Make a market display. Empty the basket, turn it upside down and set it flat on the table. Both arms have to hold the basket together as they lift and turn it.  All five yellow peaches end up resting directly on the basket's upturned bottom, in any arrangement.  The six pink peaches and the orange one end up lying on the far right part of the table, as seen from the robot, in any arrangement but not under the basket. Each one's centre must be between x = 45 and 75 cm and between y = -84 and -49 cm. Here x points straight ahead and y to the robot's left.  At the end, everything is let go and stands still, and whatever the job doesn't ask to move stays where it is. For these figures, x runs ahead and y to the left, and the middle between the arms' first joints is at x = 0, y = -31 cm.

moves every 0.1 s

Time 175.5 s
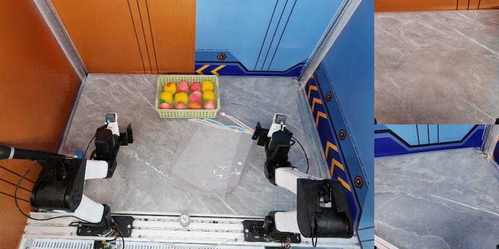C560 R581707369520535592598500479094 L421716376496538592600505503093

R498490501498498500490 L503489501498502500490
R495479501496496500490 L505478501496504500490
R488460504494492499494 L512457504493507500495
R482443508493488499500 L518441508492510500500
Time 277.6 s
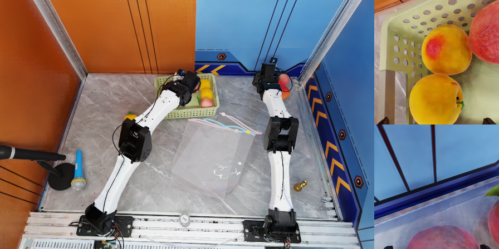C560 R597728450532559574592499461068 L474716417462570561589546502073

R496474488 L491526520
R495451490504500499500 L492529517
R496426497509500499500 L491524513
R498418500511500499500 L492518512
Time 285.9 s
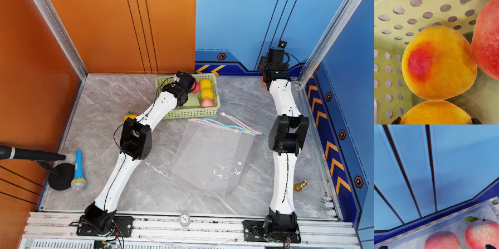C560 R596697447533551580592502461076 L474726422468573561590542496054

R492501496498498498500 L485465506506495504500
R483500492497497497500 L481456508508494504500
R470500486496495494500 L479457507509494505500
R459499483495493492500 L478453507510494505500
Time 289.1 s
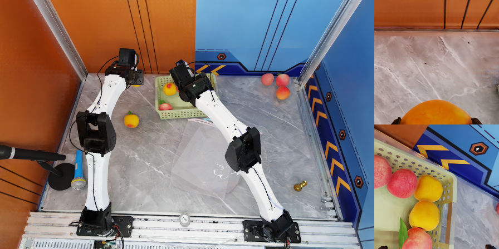C560 R508692412524562574582445519076 L433704433494577563600505502054

R497544497491498489500 L450469513511494500500
R499534497493499492500 L450476514511495499500
R502528498494500494500 L445482515511495499500
R502527499495500494500 L456481512510495501500
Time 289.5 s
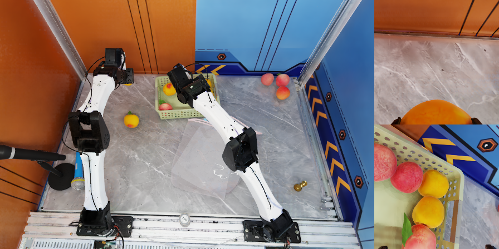C560 R507694411525563573579443522076 L423705436499576565600499504054

R502527499495500495500 L456491512506495502500
R502529499495500494500 L460503512502495503500
R502528499495501495500 L464508512500495504500
R501525499496501496500 L467522509497495505500
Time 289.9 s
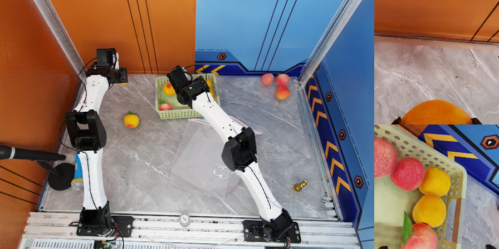C560 R507699411528565571578441523076 L417709439501576565600495504054

R501516499497500497500 L467528505495495505500
R500502499 L468518504497495506500
R500494499 L471514504498494506500
R499493500 L474509504499494506500
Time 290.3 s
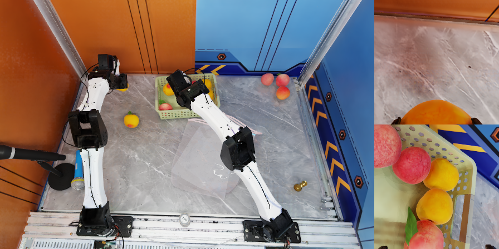C560 R507703411529566569576440525076 L414720438502581559600495504054

R499493499 L476504505500495506500
R499492500 L476505505500495507500
R499492500 L476505504500494507500
R500493500 L475503504501494507500
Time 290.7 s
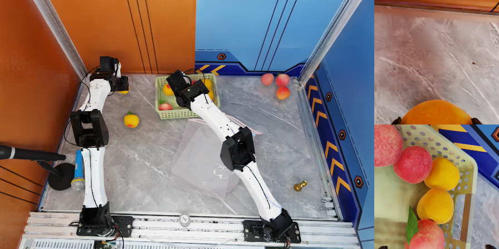C560 R507703411529566569576440525076 L415725438503582557600495503054

R500493500 L475501505501494507500
R500493500 L475500505501494507500
R499491501 L475501505501494507500
R499490501 L475501504501494507500
